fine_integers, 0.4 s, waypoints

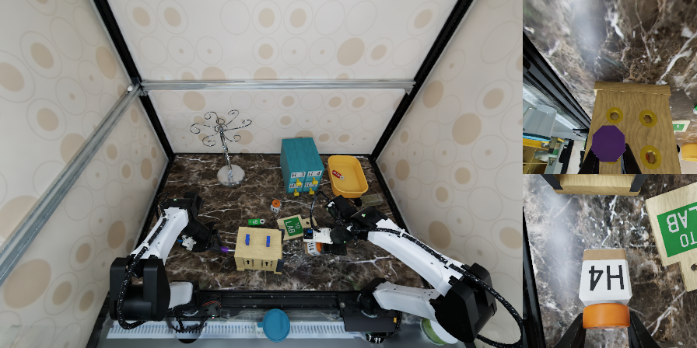R 168 -157 117, 4 30 -95, 100 -7 2, 36. L 161 217 119, -13 -51 -85, 99 -9 -10, 17. Camera -137 68 883, 65 0 -76, 0 -100 1
16778,-15673,11726,-21420,-19936,-3531,3568,16129,21669,11918,20181,18959,-6688,1746

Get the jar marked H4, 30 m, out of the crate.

20062,-21148,13400,-23797,-23450,2776,2998,16129,21677,11913,20196,18973,-6676,0
